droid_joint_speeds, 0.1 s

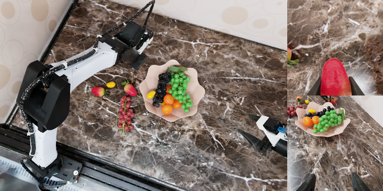R joints -20 94 62 -47 -57 -87, 340 -280 151, 39 75 -53, 92 -37 14, 57. L joints -15 127 95 -33 2 5, 498 152 46, 40 -16 -90, -37 -93 0, 37. Camera 156 14 748, 27 9 -96, 33 -94 0

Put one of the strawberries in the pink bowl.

[0.00, 0.00, 0.00, 0.00, 0.00, 0.00, 0.39, -0.01, 0.05, 0.04, -0.03, -0.01, 0.00, 0.64]
